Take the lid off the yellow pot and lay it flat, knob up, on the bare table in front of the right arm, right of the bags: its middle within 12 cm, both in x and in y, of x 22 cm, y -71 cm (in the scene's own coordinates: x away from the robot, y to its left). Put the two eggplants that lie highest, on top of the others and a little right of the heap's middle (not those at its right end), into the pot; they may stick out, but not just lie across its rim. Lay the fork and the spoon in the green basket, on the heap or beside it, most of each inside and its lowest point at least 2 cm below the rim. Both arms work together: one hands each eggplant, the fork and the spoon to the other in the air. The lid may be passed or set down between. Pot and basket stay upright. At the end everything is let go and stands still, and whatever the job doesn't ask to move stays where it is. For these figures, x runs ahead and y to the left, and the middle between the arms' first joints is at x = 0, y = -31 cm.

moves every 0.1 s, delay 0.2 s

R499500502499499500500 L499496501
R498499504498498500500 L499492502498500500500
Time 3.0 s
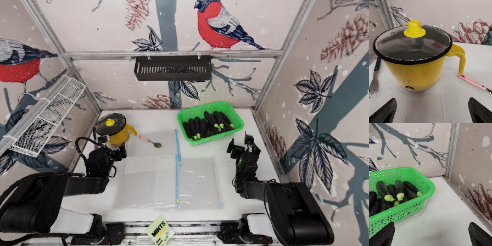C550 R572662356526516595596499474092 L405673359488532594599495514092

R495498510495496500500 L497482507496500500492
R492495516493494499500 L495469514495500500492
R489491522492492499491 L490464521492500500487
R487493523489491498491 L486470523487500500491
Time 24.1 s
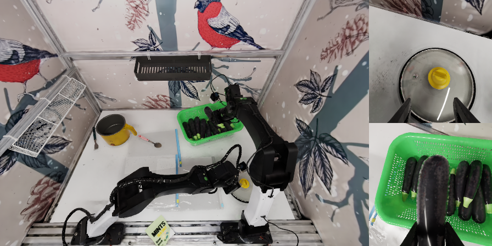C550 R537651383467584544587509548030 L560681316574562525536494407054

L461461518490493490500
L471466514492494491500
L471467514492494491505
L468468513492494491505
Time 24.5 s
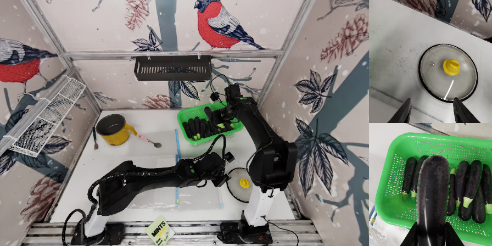C550 R537651383467584544587509548030 L548675322574562525544484412054

L460469514491494492500
L467469514493495492500
R499500499 L468468515493494492500
R497500498500500501500 L467470513491495492500
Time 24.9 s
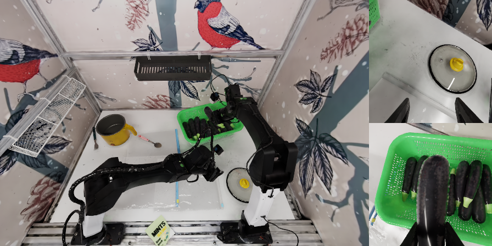C550 R537651383467584544587509548030 L538670326575561526549475417059

R495500497501500502500 L461472513490494493500
R495500497 L466475512491495494500
R492500495501499505500 L465475511491495495500
R488498493503499507500 L464476509490496495500
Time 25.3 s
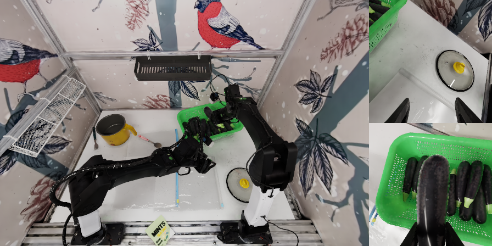C550 R536651383467584544587509548030 L529664332576559527554466423059

R483495491504499509500 L459477510489495495500
R484491493505499508500 L465480509491495496500
R479486493507499511500 L465479508490495496505
R476486492507499513500 L465479507489496496505
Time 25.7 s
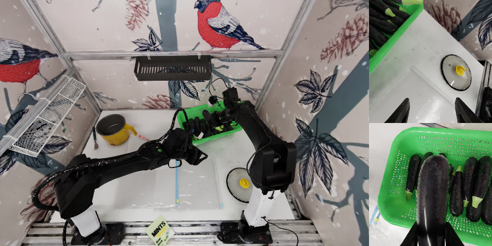C550 R534655381464583542587513548030 L519658338577558528557458430059

R472488488507499516500 L460478509488495495500
R476488492507499514500 L465478509491496495500
R473487492507499515500 L467476509491496495500
R470485492508499517500 L467475508490496495500
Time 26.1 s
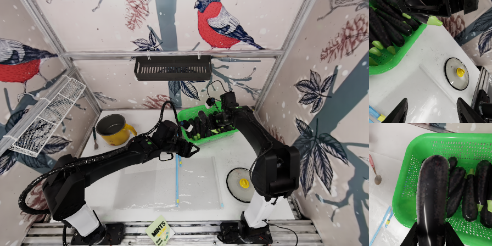C550 R528654377456578544585520549030 L509654344576558529561450438063

R465486488509498519500 L464471511489495494500
R471485491508498516500 L470470510492496494500
R471483492509499517500 L471468511493496493500
R470482493510499518500 L471469511492497493500
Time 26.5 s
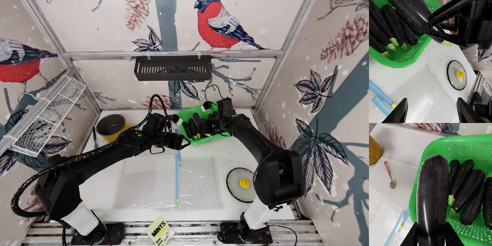C550 R519655373446571546581529551030 L499651350575559528564443448063

R466484488510499520500 L466469514490496493500
R472482492509499517500 L471474511492496494500
R469480492510499519500 L473479511491496495505
R465478491511499521500 L474484512489497495505
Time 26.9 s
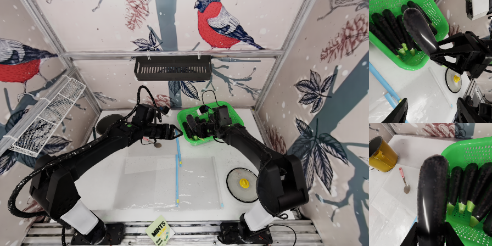C550 R510656369437561548576538552030 L490644357576557530564437457063

R466480488510499521500 L476484512490497495500
R466479488510499521500 L476489514490497496500
R471476492511500520500 L481495508490498497500
R475475493511500519500 L486496505491499497500
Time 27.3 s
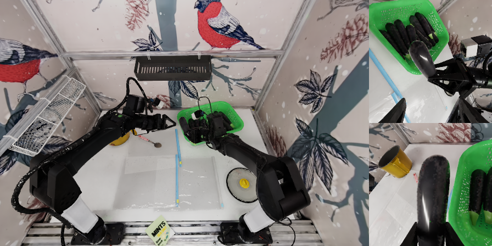C550 R501656365429551549570546554030 L484638363577556531564432463068

R481475495510500516500 L489497502493500497500
R485478497509500514500 L491496501494500497500
R488482497508501511500 L493495500495500497500
R489487496507501510500 L494495499496500497500
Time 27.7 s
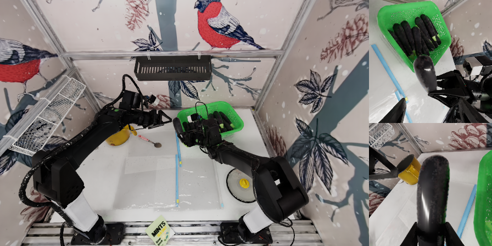C550 R492654362421536550562554557030 L479637367577557530564429470068

R491492496506501508500 L494496499497500498500
R493494498505501507500 L494496499497500498500
R496496500504501505500 L494496499497500498500
R496498499503501505500 L495496498498500498500
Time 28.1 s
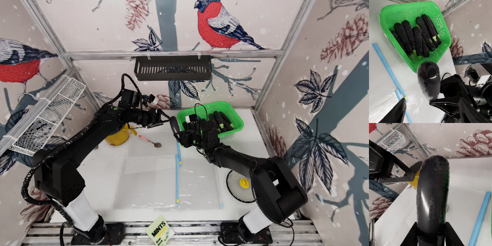C550 R488651360418527551556556561030 L478637368577557529564428472068

R495500497503501505500 L495497498498501498500
R497502497502501504500 L496496497498501498500
R499502499502501503500 L496496497
R501501500502501502500 L497497498
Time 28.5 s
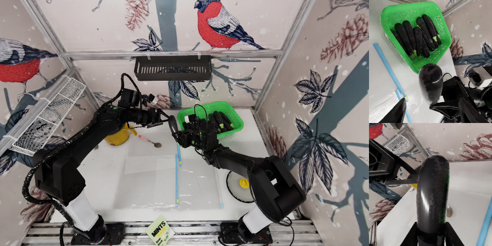C550 R486650359417523551554557562030 L477637368577557529564428473068

R502500501502501502500 L499497498
R502502500 L500497499
R502503500 L500497499
R502503500 L500498500
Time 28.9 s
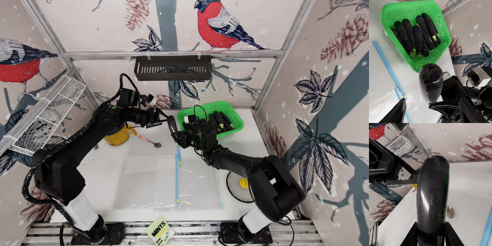C550 R486649359417521551553558562030 L476636368578557528563426474068

R502501501
hold
hold
hold
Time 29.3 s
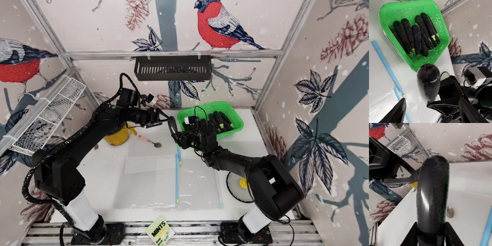C550 R486650359417520552553558562030 L477636368578556527562426474068

hold
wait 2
L503500506504498500500
L507500513507497499500
L516506516506495499500
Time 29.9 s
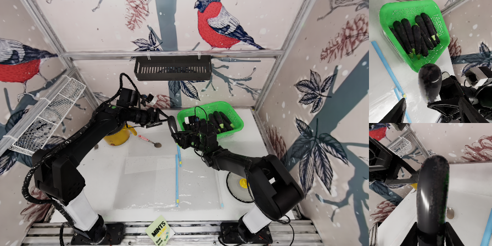C550 R486650359417519552552558563030 L477636368578556527562426474068

L523516516504494499500
L527525511500496500500
L528531508497497501500
L521529506495498501500
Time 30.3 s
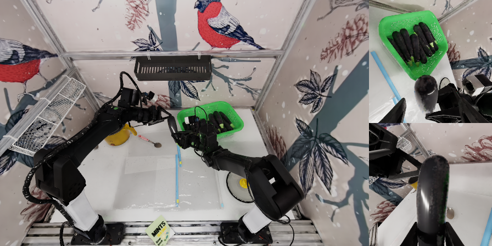C550 R486650359417519552552558563030 L480635372578552533561427471068

L514523504495498501500
L509517501496498501500
L506512500497499501500
L506510500
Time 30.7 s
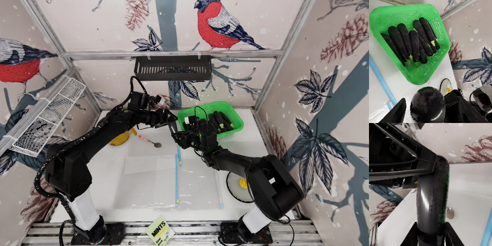C550 R486650359417519552552558563030 L485641373578554531562426474068

L505510500
L505509500499499501495
L505509500499499501495
L505509500499499501494
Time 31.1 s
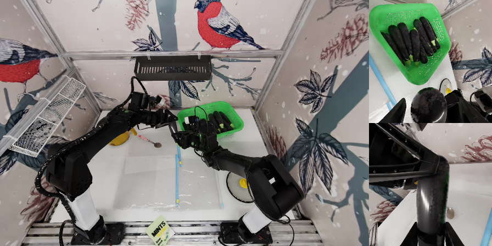C550 R486650359417519552552558563030 L486642373578554531562426474067

L504509500499499501494
L502509500499499501494
L500507500499499501494
L500504500499499500494
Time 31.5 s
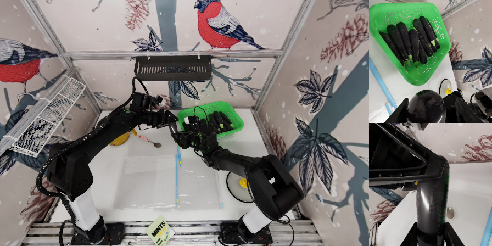C550 R486650359417520552553558563030 L487643372578554531562426475058

L500500500500500500494
L500500500500500500494
L500499500500501500494
L500500500500501500494
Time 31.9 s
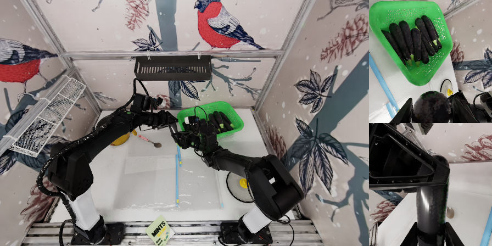C550 R486650359417520552553558562030 L487644373577555531563426476050

L500499500500501500494
L500498499500501500494
L500498499500501500494
L500498499501501500494
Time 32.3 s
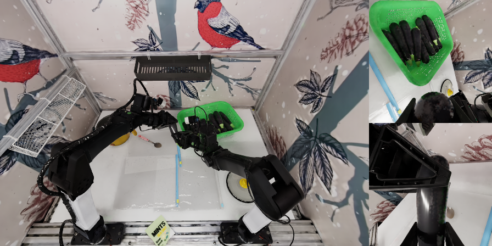C550 R486650359417520552553558562030 L487645373577555531563426476041

L500497499501501500494
L500498499500501500494
L500498499500500500495
L500498499500500500507
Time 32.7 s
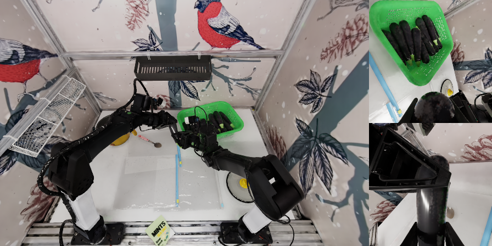C550 R486650359417520552553558562030 L487645373577555531563426476037

R500500500500500500529 L500498499
R500500500500500500529 L500498499
R500500500500500500516 L501497500
L501496501
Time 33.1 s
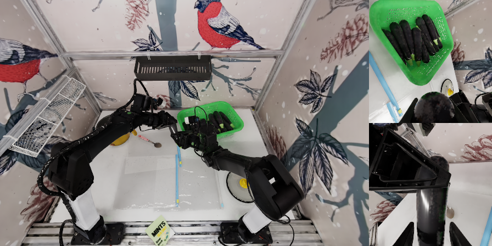C550 R486650359417520552553558562042 L487645373577556531563426476036

L501496501
L501497501
R501499499 L499498500
R503499498 L498497499
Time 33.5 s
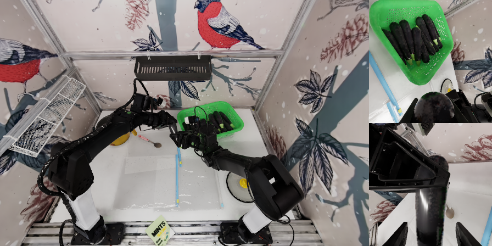C550 R486650359417520552553558562058 L487644372577556531563426476036

R507498495 L494494498
R510496492 L489492497
R517492493501501499500 L479488497502499502500
R522489494 L471484497503498503500
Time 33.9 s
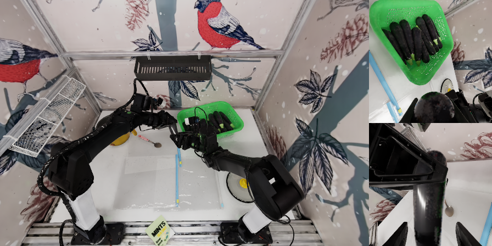C550 R487652358417521552553558562058 L487645372577556531563426477036

R527491499500502497500 L458479501505496506500
R529495502499502494500 L452476504507495507500
R523498502498501494500 L459479503506496507500
R523501505497500492500 L458482505507495509500
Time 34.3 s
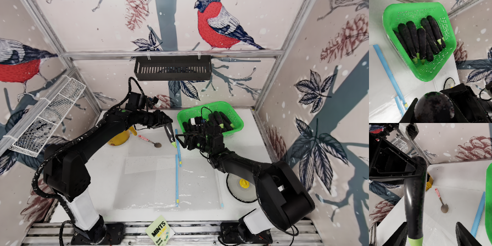C550 R494650358419522555556558559058 L479643373575558532566428477036

R524500510497501491500 L457485506507494511500
R527497515497502490500 L451485509507493513500
R528495520498502489500 L447484511508492514500
R528497522497502488500 L447484512508491515500
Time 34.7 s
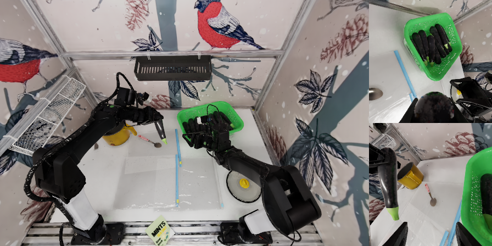C550 R503653360424532557563557553058 L468639375569562538572435476036

R528501525495502487500 L447487510508491516500
R521507518495501489500 L459489506506493513500
R522514519493502488495 L458489507506493513500
R525516520492503486495 L455488508507493513500
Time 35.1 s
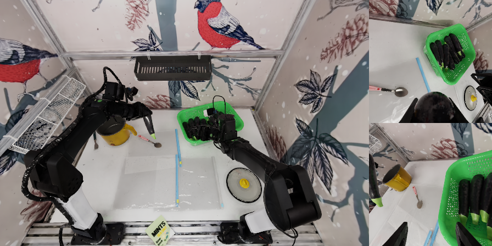C550 R512650369431540560571551548058 L454636380557567547581446478036

R531512528492505485500 L449486511508492514500
R526508523494504487500 L456489509506493512500
R527510522494504487500 L457490509506493513500
R528512522493504486500 L456492509506493513500
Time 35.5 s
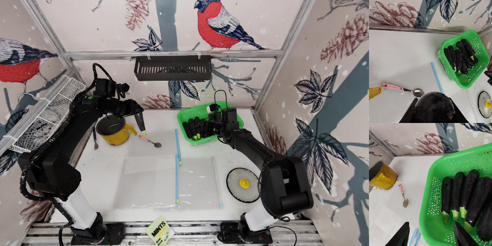C550 R520654376439552560579545542054 L442633384547569555588456480036

R533513528492505485500 L450494511506492514500
R527510522493504487500 L457496510504492512500
R528512519493504487495 L456497511504492512500
R528515519492504486495 L456500512504493513500
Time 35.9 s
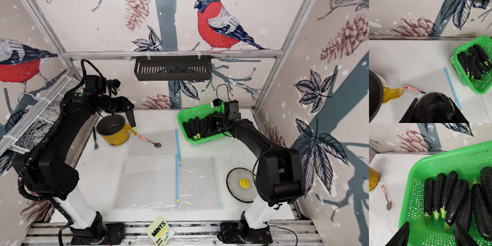C550 R528656385449562560586537535054 L430630387536570562593467483036

R533516524492505485500 L449504514504492514500
R528515519493504488500 L456507512503493511500
R528517515492504487500 L456507512503493511500
R528519515492505487500 L456505514505493511500
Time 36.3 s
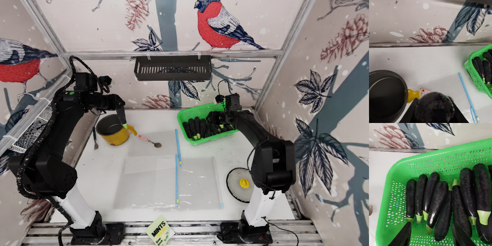C550 R536659392460571559592528528050 L419628390525570567597477487036

R531520520492505485500 L450505517506492512500
R526517514493504489500 L459505514505493510500
R525518511493504489495 L460508514504494510500
R523517508493504490495 L463509512503495509500
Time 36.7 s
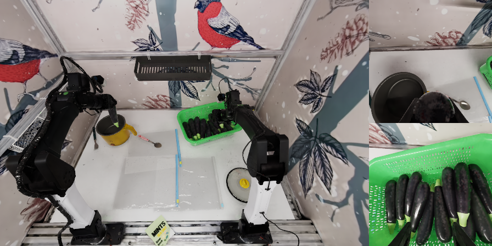C550 R542663398471577556595520522050 L409628392517569570598485491036

R522515511494504490500 L462511512503495508500
R519514509494503491500 L466510510502495507500
R517515506495502492500 L471509509502495506500
R514513504495502493500 L476509507502496506500
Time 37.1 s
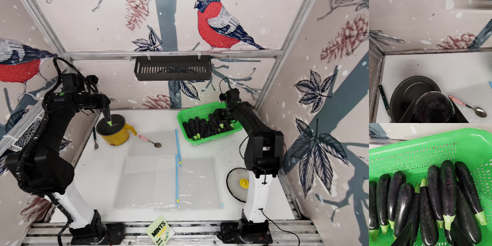C550 R549668402481583553598511517045 L398629395508567573600493495036

R513512503496501494500 L477509507502496505500
R511510504497501495500 L478510506501496505500
R511509503497501496500 L479512505500496504500
R509508503497501497500 L482513504500496503500
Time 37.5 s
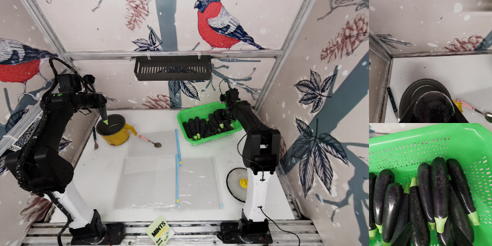C550 R552671403487585551599507514045 L394629397505566575600497496036

R509508504497501497500 L481513504500496503500
R509509503497501496500 L481513504500496503500
R508508503497501497500 L482512503500496503500
R507507502498500497500 L485512503499497502500
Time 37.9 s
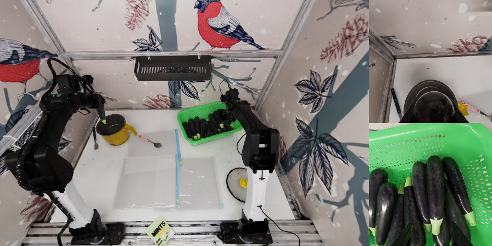C550 R554672404490586550599504513045 L391630398503565576600499497036

R505505501 L487513502499497502500
R505504501 L489512502499497501500
R504504501 L489511502499497501500
R504504501 L489510501499497501500
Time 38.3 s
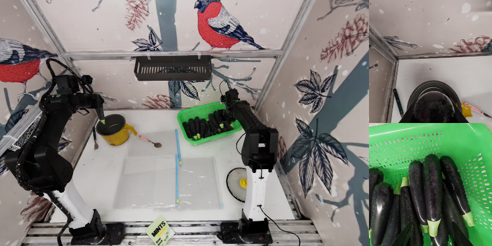C550 R555673405492587549599502512045 L389630398502564577600501497036

R503503501 L490510501499497501500
R502503500 L494507501
L498503501
hold
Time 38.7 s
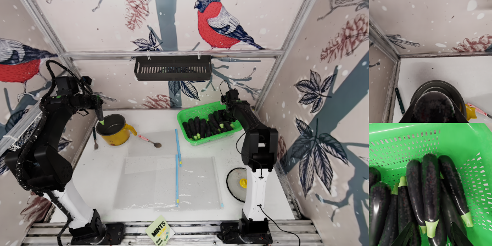C550 R556674405493587548599501512045 L387632398500565576600501499036

hold
hold
hold
hold
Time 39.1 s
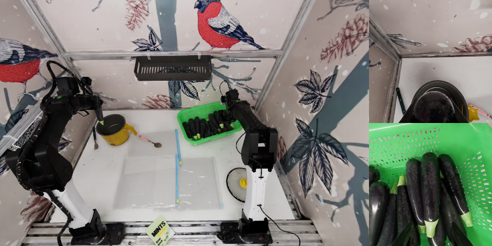C550 R556675405493588548599501513045 L386633399499565576600502500036

R499501505501500501500 L501505500498500499500
R498503509502499501500 L501509501496500499500
R498512513502498501500 L501524503491499499500
R498521516502497501500 L501536505487498498500
R498525518502497501500 L501543505484498498500
R498525518502498501500 L501544503484498497500
